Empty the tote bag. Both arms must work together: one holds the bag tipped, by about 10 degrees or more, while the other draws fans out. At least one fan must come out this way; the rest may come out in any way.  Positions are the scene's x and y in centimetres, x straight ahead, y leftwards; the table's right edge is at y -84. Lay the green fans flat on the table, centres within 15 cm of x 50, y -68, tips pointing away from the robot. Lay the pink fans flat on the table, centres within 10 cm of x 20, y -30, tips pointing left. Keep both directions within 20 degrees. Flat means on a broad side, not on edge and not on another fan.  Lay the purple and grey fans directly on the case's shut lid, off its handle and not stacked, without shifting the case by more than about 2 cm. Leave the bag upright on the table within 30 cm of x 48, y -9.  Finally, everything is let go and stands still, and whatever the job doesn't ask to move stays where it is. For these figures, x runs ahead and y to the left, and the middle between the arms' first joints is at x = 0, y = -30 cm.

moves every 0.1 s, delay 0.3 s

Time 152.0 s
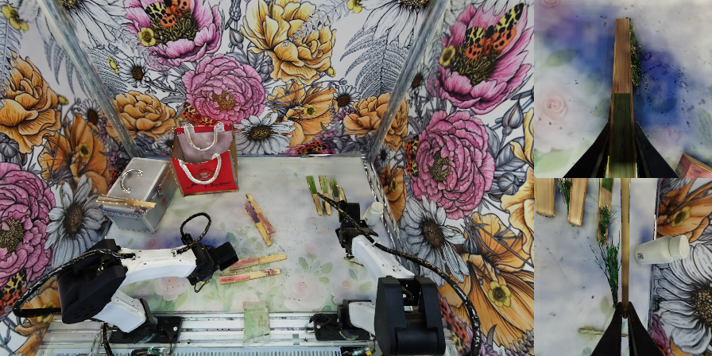C550 R583702355546576547583445507007 L442716332470587540581501559029

R509493504505501495500 L501480501500500500506
R507494502504501496500 L501473501
R506497498502501497500 L502475502
R506498497501501497500 L500478501
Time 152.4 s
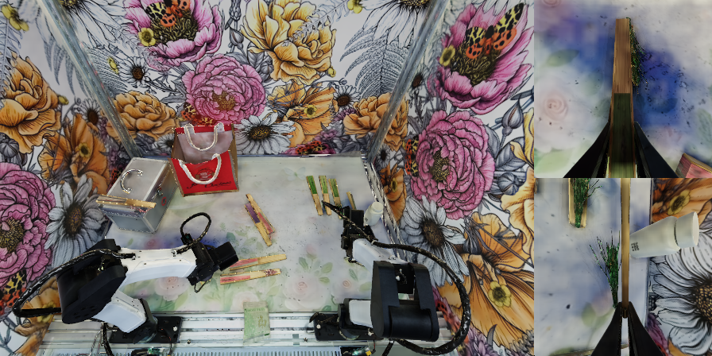C550 R590708355553572545579439504007 L442716332470587540581501559029

R505499496 L498481499
R503499496 L499481500
R502498498 L501480501
R501498499 L501482501
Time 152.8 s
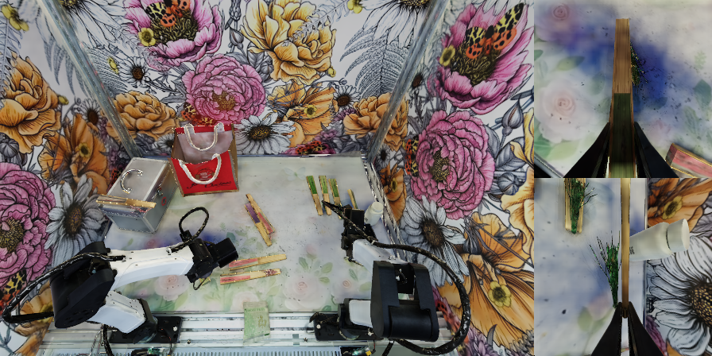C550 R591707355555570546578437503007 L442711332470587540581501558029

L500483501
L500483501
L501483501
L501486501
